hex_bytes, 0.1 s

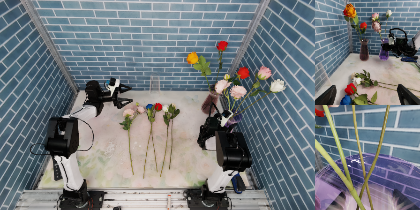R 426 731 501, 88 3 48, 48 -4 -88, 69. L -143 624 592, 99 0 15, 15 -2 -99, 91. Camera 900, 1 77 64, 100 -2 0

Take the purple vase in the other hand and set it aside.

8018058087FC806805B44800800800800800800000
